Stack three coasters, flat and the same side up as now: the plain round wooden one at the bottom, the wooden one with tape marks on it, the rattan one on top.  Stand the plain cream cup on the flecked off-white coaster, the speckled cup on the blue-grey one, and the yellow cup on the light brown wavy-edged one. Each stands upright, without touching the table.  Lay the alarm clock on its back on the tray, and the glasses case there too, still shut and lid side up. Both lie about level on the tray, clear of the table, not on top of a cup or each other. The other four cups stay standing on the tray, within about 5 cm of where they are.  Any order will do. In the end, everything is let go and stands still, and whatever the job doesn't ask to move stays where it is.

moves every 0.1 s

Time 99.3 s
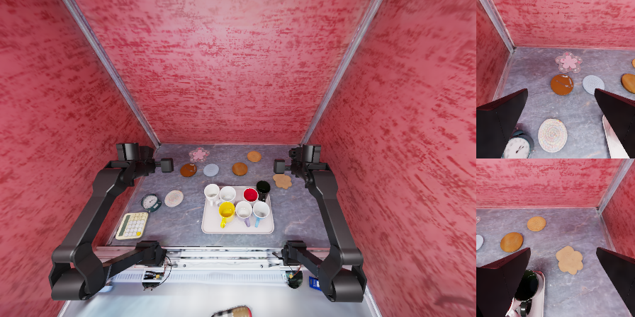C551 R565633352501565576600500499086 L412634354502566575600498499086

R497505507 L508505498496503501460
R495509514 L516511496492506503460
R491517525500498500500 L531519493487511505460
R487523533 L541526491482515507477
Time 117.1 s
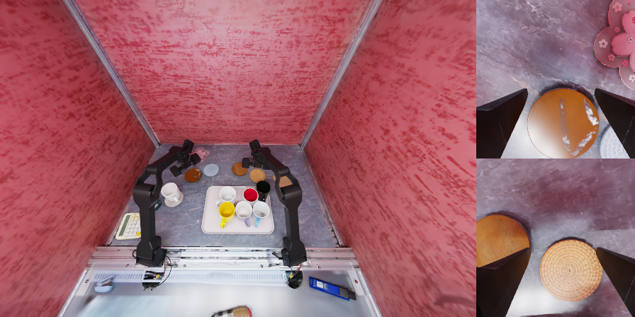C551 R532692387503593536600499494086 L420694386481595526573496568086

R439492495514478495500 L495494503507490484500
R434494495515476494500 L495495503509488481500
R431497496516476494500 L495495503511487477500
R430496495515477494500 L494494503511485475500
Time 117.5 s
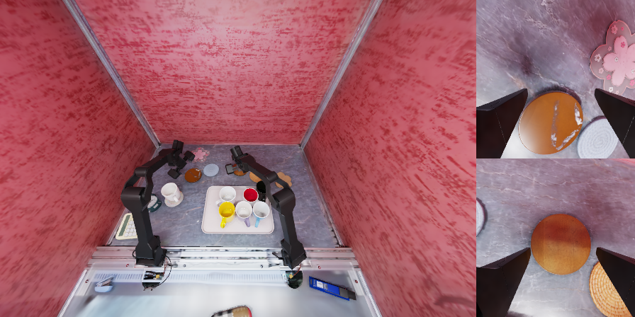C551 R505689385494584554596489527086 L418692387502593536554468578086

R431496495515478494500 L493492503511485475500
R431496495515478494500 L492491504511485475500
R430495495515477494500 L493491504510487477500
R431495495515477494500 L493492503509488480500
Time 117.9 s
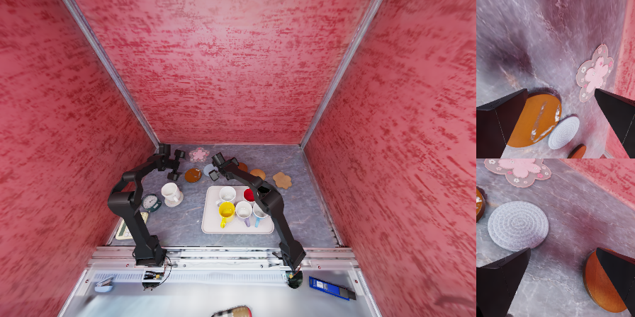C551 R477688384481573566581473552086 L414689388521583552522445580086

R439497495513480495500 L494493503508490484500
R447497496512483496500 L495495502506491486500
R463497498508488497500 L496496501505494489500
R475499499506492497500 L497497501504495492500
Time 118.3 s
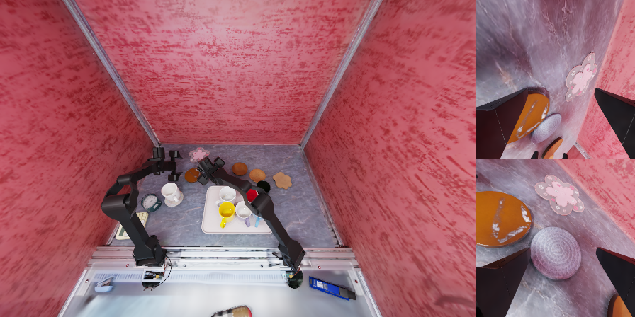C551 R457688382470564570566461564086 L412688389528574561502436577086

R489499500503497499500 L498498501502497496500
R497500500 L500498501
hold
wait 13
R497510499 L500507498
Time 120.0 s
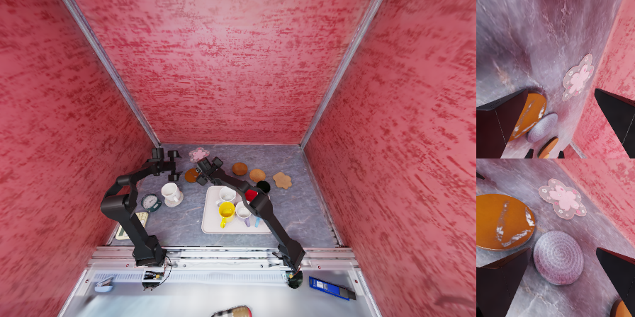C551 R456688383469563571565460564086 L412687389528573562499435576086

R493521497500499499500 L500514497
R495522498 L502515498
R497518499 L503514499
R498509501 L502510500
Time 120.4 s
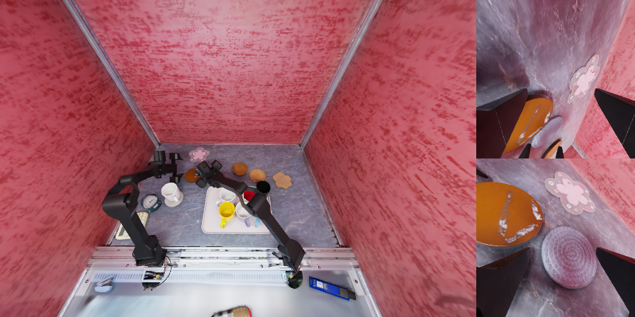C551 R454695382469564571564459565086 L413692389529573562500435576086

R498507501 L502509499
R496505500 L504506499
R494502501 L504503499
R495503501 L506503498
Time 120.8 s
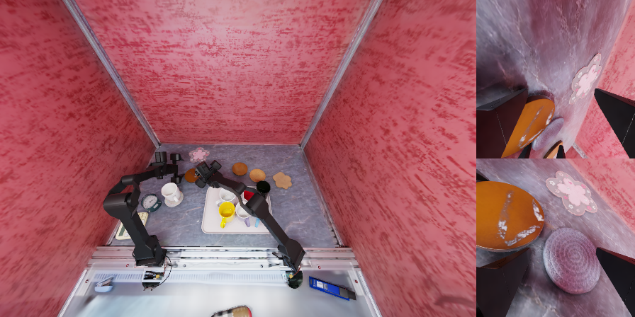C551 R452696382469563571564459565086 L414693389528572563500434576086

R494501501 L507503498
R493502501 L508502498
R493502501 L509504497
R493502499 L508503497
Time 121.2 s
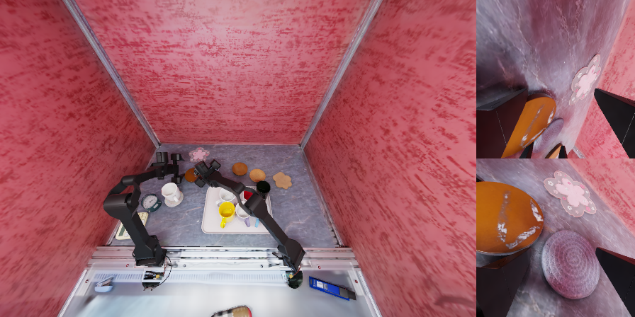C551 R452696384471563572565457563085 L414693389525573564499434575086

R493501499 L509503497
R493500497 L509501497499502498500
R494498496 L508499497499502498500
R495493496 L508494497499502498500
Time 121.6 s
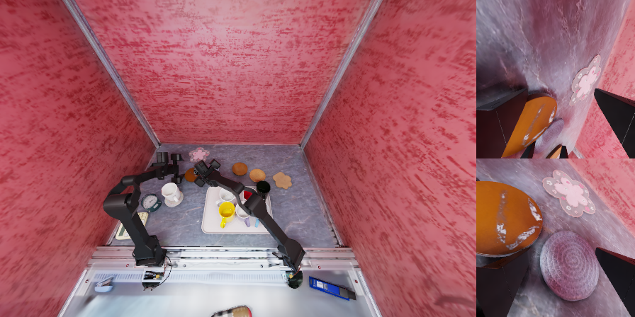C551 R452696384473564572565457563084 L414693388524573564499435576086

R495489496 L508491498499502498500
R494484496 L507486499
R493483496 L508484499
R493488496 L508491499
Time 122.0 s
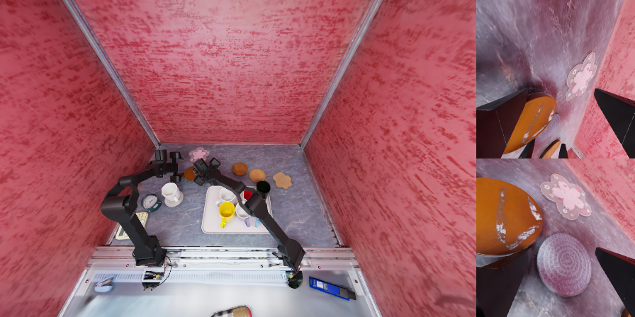C551 R452692384473564572565457563084 L415688388525573563499435576086

R493495496 L507497499
R493498496 L507500499
R493498496 L507500499
R493499496 L507501499
R493498496 L507499499
R493499496 L507501499
R493497496 L507500499
R493498496 L507500499
R493499496 L507501499
R493497496 L508500499
R493498496 L507499499
R493497496 L507500499
R494498496 L507500499
R497495496 L510497499
R500492497 L513494500
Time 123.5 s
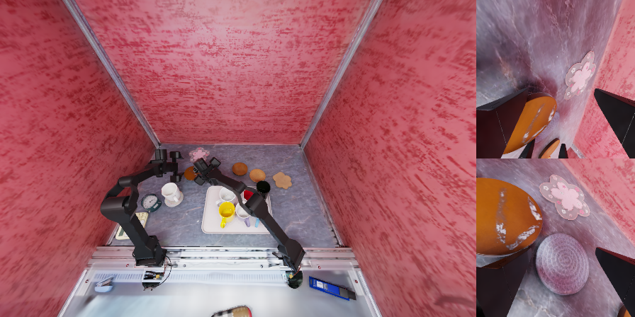C551 R453690384473565572565457563084 L416687388525573563499435576086

R508494499 L521494502
R514496501 L529497503
R523499502 L537500504
R529499502 L542500505
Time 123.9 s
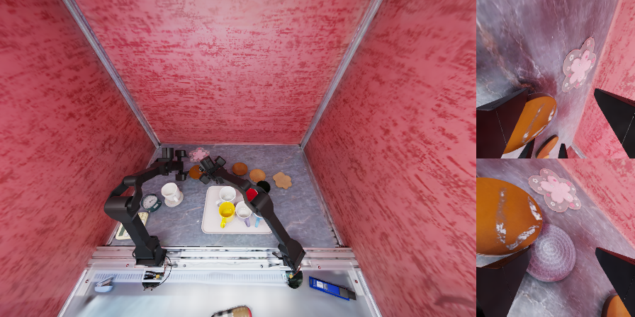C551 R463690386473565572565457563084 L425686390525574563500435576086

R533499503 L547499506
R534499504 L549498507
R535498505 L548499506
R535499505 L548499506500502498500
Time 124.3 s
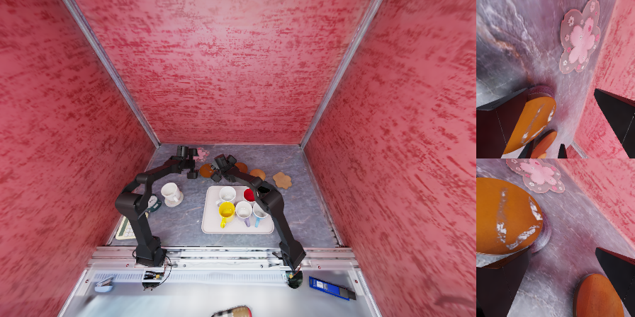C551 R479690389473565571565458563084 L442686393525574563500435576086

R535499505 L549498506500502497500
R535499505 L548499506
R535499505 L549498505
R535498505501498500500 L549498505
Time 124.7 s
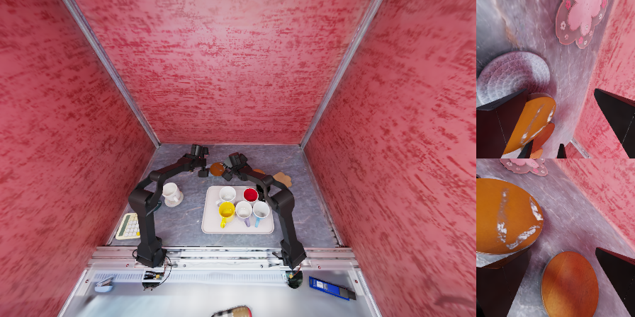C551 R496690391473565571566458563084 L459686396525573563500435576086

R535499505 L549498505
R535498506 L549499505
R535499505 L548498505
R534499505 L548498505
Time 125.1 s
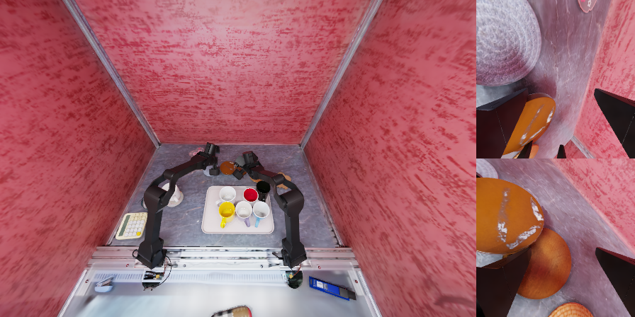C551 R513690394473565571565458563084 L476686399525574563501435576086

R533498505 L546498505
R533498506 L545497504500501498500
R525498504 L538498502
R520498503500498500500 L532498501
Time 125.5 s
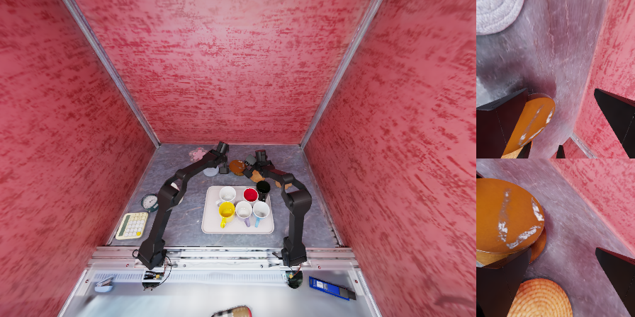C551 R527689396472564571566458563084 L490686401525573563500435576086

R510501502 L523503500
R504505501 L517506500
R498509500 L511509498
R496510499 L508510497
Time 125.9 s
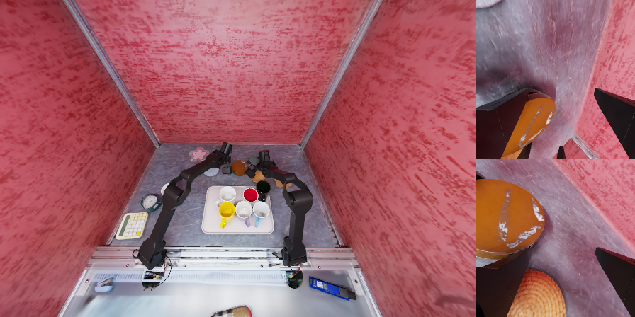C551 R530692396472565571565458563084 L493689402525573563500435576086

R494507499 L507506497
R494503499 L507504497
R497502498 L505501498
R499501498 L502501498
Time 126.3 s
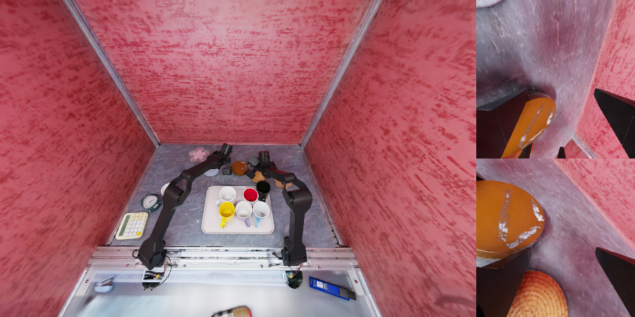C551 R530693396472564571565458563084 L493690402525573563500435576086

R502502497 L499500498
R504502497 L497500499
R506500497 L495500500
R507499498 L492500501
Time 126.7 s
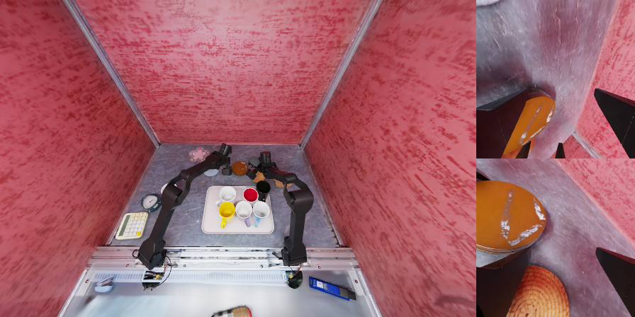C551 R532693395470564570564459565085 L493690401528573562500435576086

R508497498 L492496502
R507493499 L492494502
R504489499 L495489501
R501486499 L498486500
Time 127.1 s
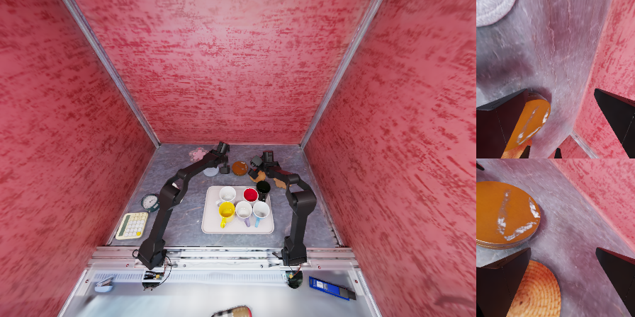C551 R534690395470564570565460565085 L490687402528573562500435576086

R501491500 L500491499
R500497500 L501497499
hold
hold
L500502500
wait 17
R504498498499503502500 L504499498
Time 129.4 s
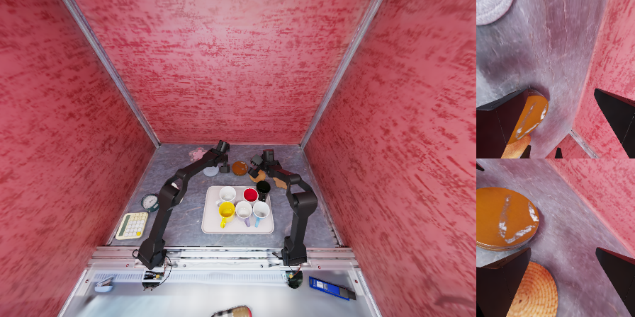C551 R534688395469564570565460565085 L490685402528573562500435576086

R510497496498505504500 L507497496
R510497497493515513500 L511496494
R510499497489524520500 L511496494500500499500
R509500497486531527500 L516497491500501497500
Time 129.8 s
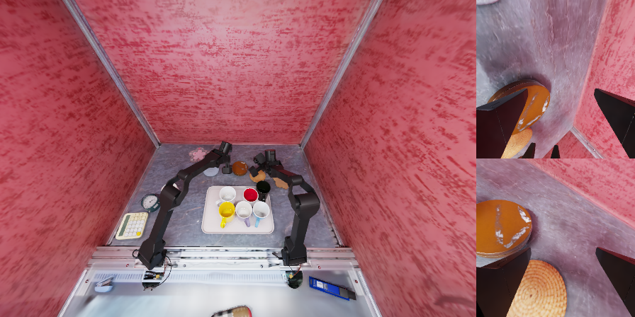C551 R538688393474566570585481549085 L495684400529573562500435576086

R512499497485534530500 L520497488500502496500
R514500496484535531500 L522498486500503496500
R514499495484535531500 L524498486500503496500
R515499494484535531500 L526498486501502496500
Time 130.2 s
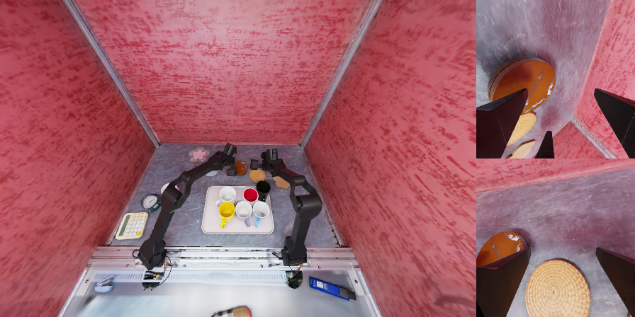C551 R543688391480572567597526501085 L504683394535571561499435576086

R515499494484536531500 L529497484501502496500
R516500495484536531500 L527500484500502496500
R515499495484535532500 L524501486500502497500
R515499494484535532500 L520505489500501498500
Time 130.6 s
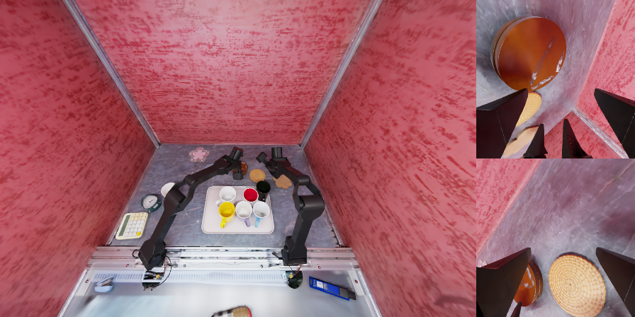C551 R549688389481578560565556449085 L514683388540569560499435576086

R515499495484535531500 L519505490500501498500
R513499495486531527500 L514507492
R511500496488527524500 L508508496
R508500497491519517500 L503509499
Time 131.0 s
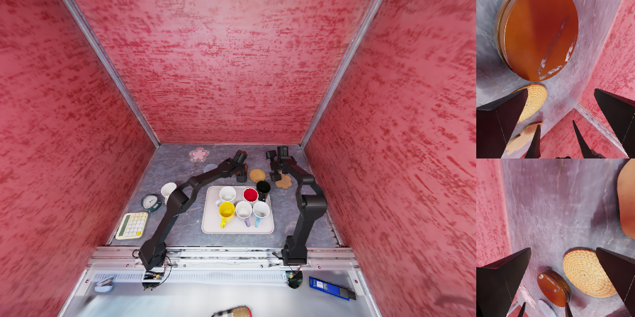C551 R554688387477581555515558420085 L519686386542568560498434576086

R505500498494512511500 L501509500
R502499499498506505500 L500505500
R501499500499502502500 L499502500
hold
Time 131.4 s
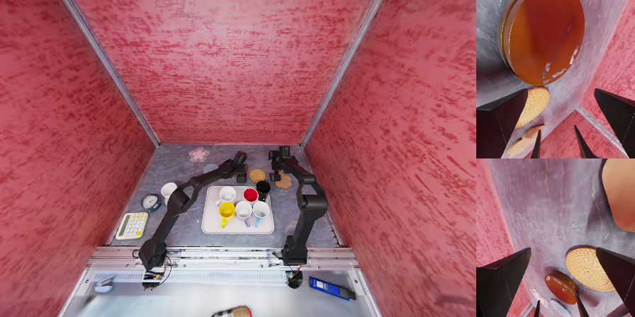C551 R555687386476581553505556417085 L519688386541568560498435576086

hold
hold
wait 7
R498508501 L503506501
R496515501501500501500 L507511502501501500500
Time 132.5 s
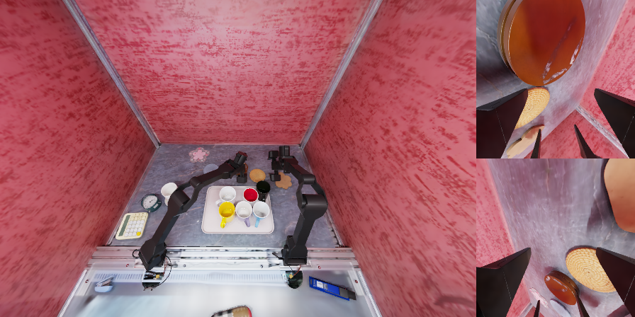C551 R555689386476581554505556417085 L520689386542568560498434575086

R497517500 L506512502
R498514500 L504512500
R498509500 L503508501
R498507499 L502507501
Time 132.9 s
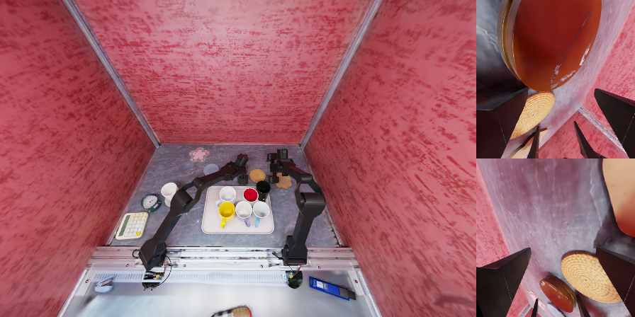C551 R554694386475580554505557418085 L521693386542568560498434575086

R497504500 L504504500
R495503500 L506503499
R494501500 L506502499
R494501500 L507502499
